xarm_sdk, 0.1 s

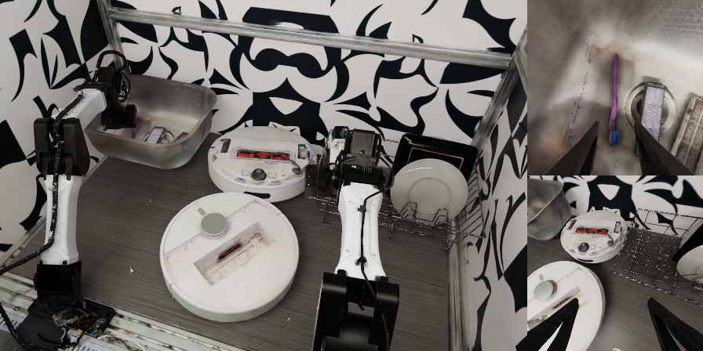R 370 -212 259, 64 34 -69, 38 -92 -11, 90. L 571 487 114, 51 20 -84, 37 -93 0, 44. Camera -285 -271 892, 68 23 -69, 31 -95 0
right.set_servo_cartesian([369.7, -212.3, 258.6, -171.1, -45.8, 16.0])
right.set_gripper_position(850)
left.set_servo_cartesian([570.7, 486.7, 114.0, 179.8, -32.8, 21.8])
left.set_gripper_position(415)

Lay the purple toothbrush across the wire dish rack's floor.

right.set_servo_cartesian([369.6, -212.2, 258.4, -171.1, -45.8, 16.0])
left.set_servo_cartesian([575.9, 490.4, 93.5, 179.7, -32.0, 20.3])
left.set_gripper_position(407)
